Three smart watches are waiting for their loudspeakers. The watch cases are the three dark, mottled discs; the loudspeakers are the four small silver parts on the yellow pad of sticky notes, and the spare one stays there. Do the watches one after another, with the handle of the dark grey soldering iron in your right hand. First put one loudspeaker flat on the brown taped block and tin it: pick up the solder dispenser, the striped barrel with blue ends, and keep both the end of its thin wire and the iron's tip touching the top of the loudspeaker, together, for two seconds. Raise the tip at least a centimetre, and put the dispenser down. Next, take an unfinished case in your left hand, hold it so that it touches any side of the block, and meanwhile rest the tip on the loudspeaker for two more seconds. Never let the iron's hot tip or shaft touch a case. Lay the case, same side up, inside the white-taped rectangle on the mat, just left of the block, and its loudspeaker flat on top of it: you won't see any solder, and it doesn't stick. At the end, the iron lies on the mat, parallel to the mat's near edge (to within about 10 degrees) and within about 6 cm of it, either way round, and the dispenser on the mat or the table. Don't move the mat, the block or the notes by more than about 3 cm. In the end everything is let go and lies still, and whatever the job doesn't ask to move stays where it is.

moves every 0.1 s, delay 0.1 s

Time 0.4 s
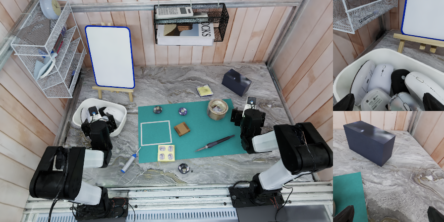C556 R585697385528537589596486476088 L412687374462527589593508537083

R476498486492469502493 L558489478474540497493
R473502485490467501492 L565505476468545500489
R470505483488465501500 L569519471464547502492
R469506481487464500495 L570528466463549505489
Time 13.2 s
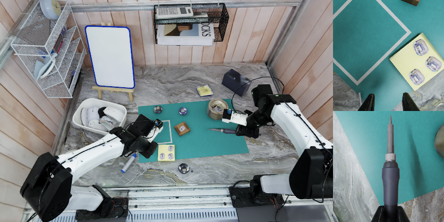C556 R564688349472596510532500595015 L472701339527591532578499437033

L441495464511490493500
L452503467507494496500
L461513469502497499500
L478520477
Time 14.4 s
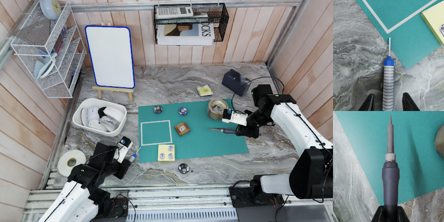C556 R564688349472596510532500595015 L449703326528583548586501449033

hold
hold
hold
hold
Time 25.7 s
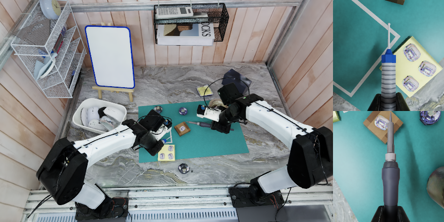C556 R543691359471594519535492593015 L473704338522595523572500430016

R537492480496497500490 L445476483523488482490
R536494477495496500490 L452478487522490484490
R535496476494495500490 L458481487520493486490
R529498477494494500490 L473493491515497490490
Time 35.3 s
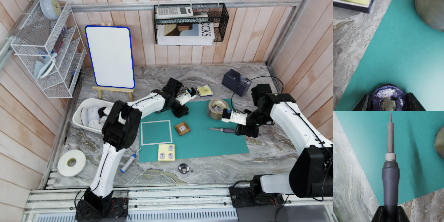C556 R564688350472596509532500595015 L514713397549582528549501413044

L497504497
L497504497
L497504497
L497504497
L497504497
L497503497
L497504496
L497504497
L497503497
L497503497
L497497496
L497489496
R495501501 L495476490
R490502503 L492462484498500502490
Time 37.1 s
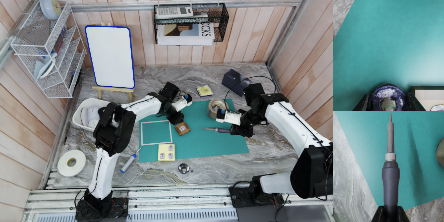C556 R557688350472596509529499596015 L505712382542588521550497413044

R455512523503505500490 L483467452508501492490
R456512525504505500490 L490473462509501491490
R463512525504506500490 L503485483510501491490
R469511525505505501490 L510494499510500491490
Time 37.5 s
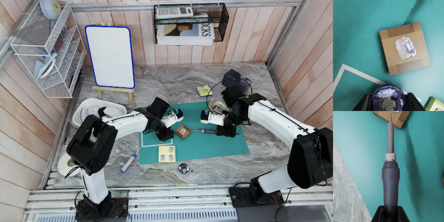C556 R543694353474596507528501596015 L494711360541589519550496413044

R479508522505505501490 L517493514511500491490
R484506519505504502490 L517494517510500492490
R489502515505503502490 L514493514507500494490
R492500512504502501490 L511493512505500495490
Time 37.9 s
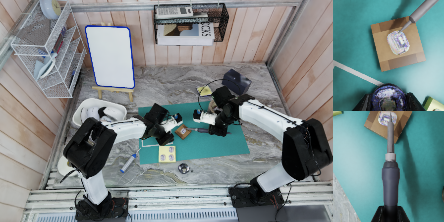C556 R538698356474596510531499595015 L495713360544586524550498413044

R494500508 L509493510504500496490
R495500506 L508493508504500496490
R495500506 L508493508503500496490
R495500506 L507493507503500497490
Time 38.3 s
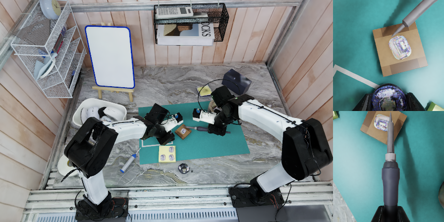C556 R537698357474596512533497595015 L496713361546585525550499413044

R496500505 L506493506503501497490
R497498505 L506493506502501497490
R498497505 L505493505502501498490
R498497503 L505493504
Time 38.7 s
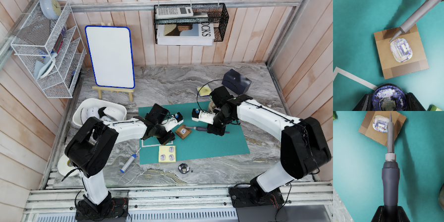C556 R537698358474596512533497594015 L496713361546585526550499413044

R499499502 L504493504
L504493504
L504494503
L503496501
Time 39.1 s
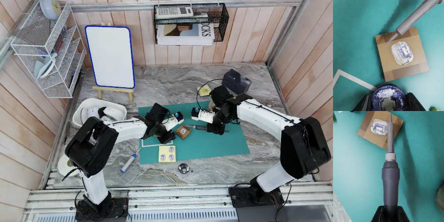C556 R536698359474596513533496594015 L497712362547584527550500413044

L501497500
L501498500
hold
hold
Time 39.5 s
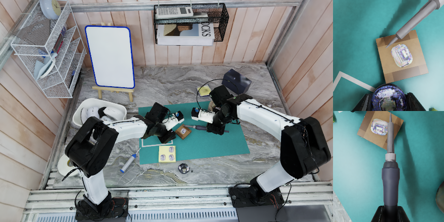C556 R536698359474596513533496594015 L497712362547584527550500413044

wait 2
L500501499500498500490
L501503499500496500490
L503505497500493500490
L505506496500490500490
R501502496 L507507494500487499490
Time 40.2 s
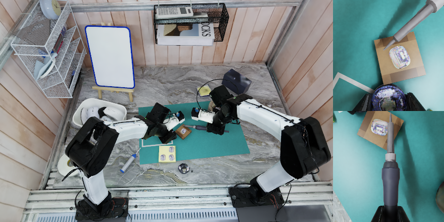C556 R536698359474596513533496594015 L499712362547584527551499414044

R502503492498499500490 L507506493501484499490
R503506489497499499490 L505505495501483499490
R504509486496499499490 L503503497501482500490
R505512485495499498490 L500500500501484500490
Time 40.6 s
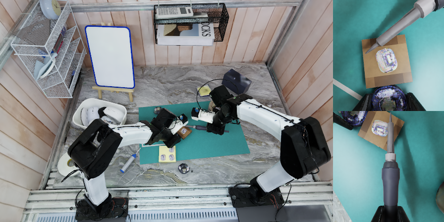C556 R536698359474596513533496594015 L503713358545584531559498419044

R504513486495499498490 L499499500501487500490
R503511488495499498490 L497498501502490500490
R503511489495499498490 L496497502502493500490
R503510489495499498490 L496497502502495500490
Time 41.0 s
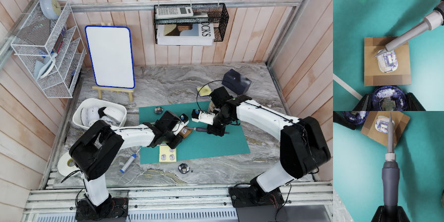C556 R537700357475596511533498594015 L504713358541584535566498425044

R503508490496499499490 L496497502502496499490
R503507490497499499490 L496497501502496499490
R503506490497499499490 L496497501502496499490
R503507490497499499490 L496497501502496499490
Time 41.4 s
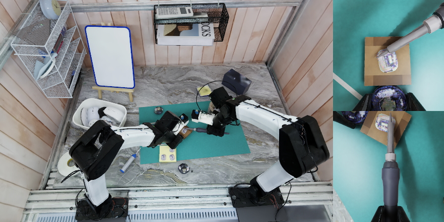C556 R537701357475596510533499594015 L504713358541584535567498426044

R502505492 L496497501502497500490
R501502494 L497497501
R501502494 L498497502
R501502494
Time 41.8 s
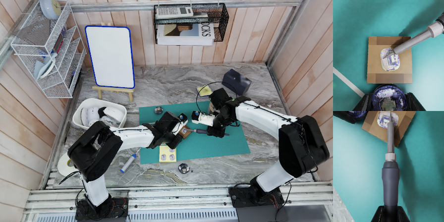C556 R537701356475596509533499595015 L503712358541583538569499428044

R501501496
R501501496
R501500496
R501500497
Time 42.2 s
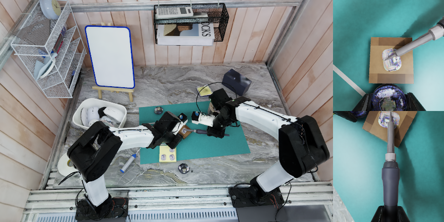C556 R537702356475596509532500595015 L503712359540583538570499428044

R502500498
R502500499
hold
hold
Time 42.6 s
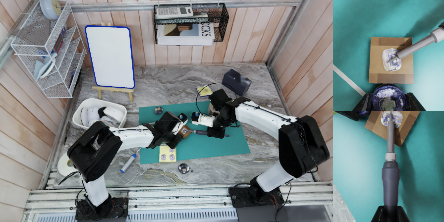C556 R537702355475597508532500595015 L503712359540583538570499428044

hold
hold
hold
hold
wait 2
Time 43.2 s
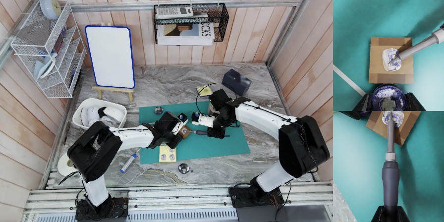C556 R537702355475597507531501595015 L503712359540583538570499428044

hold
hold
hold
hold
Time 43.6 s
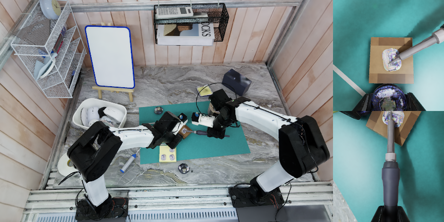C556 R537702355475597507531501595015 L503712359540583538570499428044

hold
hold
hold
hold
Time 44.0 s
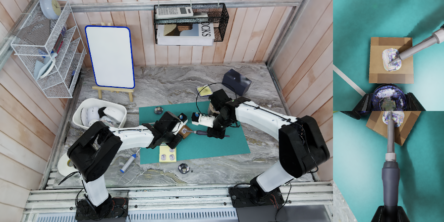C556 R537702355475597507531501595015 L503712359540583538570499428044

hold
hold
hold
hold
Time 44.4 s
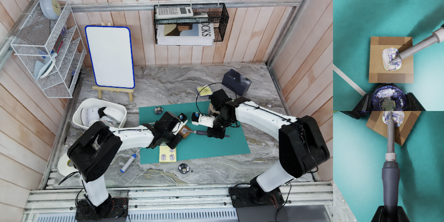C556 R537702355475597507531501595015 L503712358540583538570499428044

hold
hold
hold
hold
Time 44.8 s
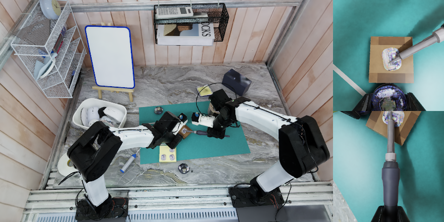C556 R537702355476597507531501595015 L503712358540583538570499428044

hold
hold
R498497501501501501490 L495496497
R497494502502500501490 L490492494
R496488503504501503490 L484480492
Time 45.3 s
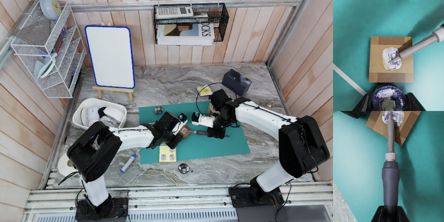C556 R537702355476597508531500595015 L502712358540583538570499428044

R495484505506501504490 L482471491
R493476507509501506490 L467475500503500500490
R492471508510501507490 L451485507504500500490
R495473507509500507490 L438499512505500500490
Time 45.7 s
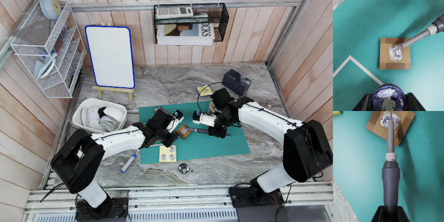C556 R538698355475596513532496595015 L496701357542580542570501429044

R498476505507500506490 L437504515506502499490
R509482500504500504490 L453508511505505498490
R517487496501500503490 L469509510504506498490
R527490492498500502490 L488513504501507498490
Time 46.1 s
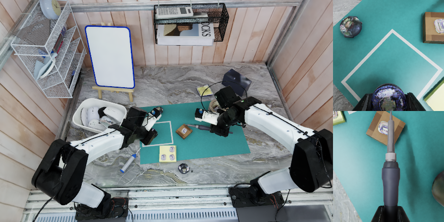C556 R540692356472594519533491594015 L473704361538580546574504432044

R530493487496498501490 L498517499498506499490
R532494483494497501490 L502520497496505500490
R531493482494496501490 L502523496494504500490
R530493482494495501490 L501520496495502500490
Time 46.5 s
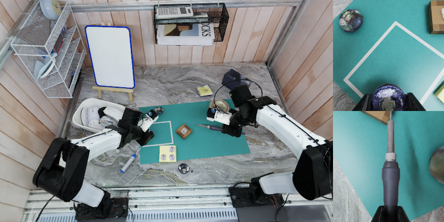C556 R552690353476596517536493593015 L471707361540581543570504429044

R527494482495495502490 L501516497496501500490
R521494485496495502490 L501513498497501499490
R516493487497495503490 L501512499497501499490
R508494491498495503490 L502511499497501499490
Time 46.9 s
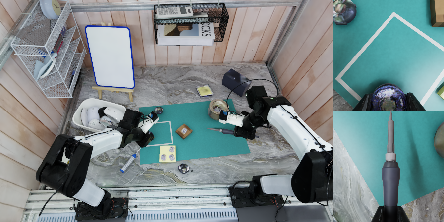C556 R563689349478597511536497593015 L471710360539583540570502428044

R504494494499496504490 L501509499
R498494498500496504490 L501507500
R496494501501497504490 L502507500
R494494502501498504490 L501507500
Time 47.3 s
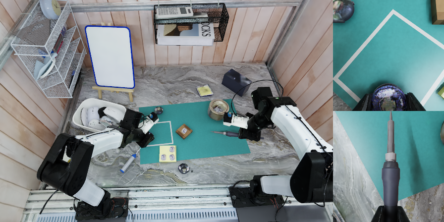C556 R567689346479597508533499594015 L471711360539583539569502428044

R494494503502499505490 L501506500
R494494504502499505490 L501502500
R494494504502499505490
R494494504502500504490
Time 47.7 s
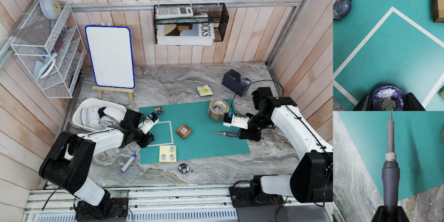C556 R566689346478597508532500595015 L471712360540583538569500428044

R496495504502500503490
R497495503
R499497503
R500498502
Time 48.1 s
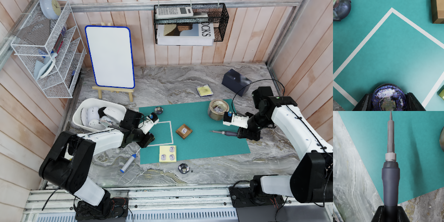C556 R565688346475596509532500595015 L471712360540583538569500428044

hold
hold
hold
L499500501500500501514
L498500502500500501511
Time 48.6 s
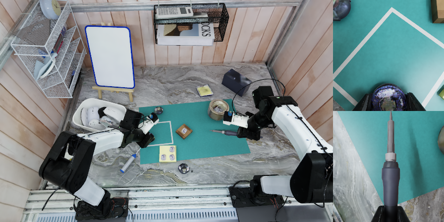C556 R565688347474596509532499595015 L471712360540583538569500428044

L497500502501500501508
L497499502
L497492502
L497485502
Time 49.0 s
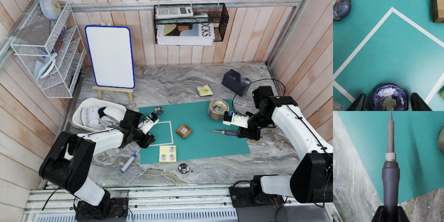C556 R565688347474596509532499595015 L471712360540583538569500427054

L501469502
L505454504500499501500
L523453508499496503494
L537466507495492506495
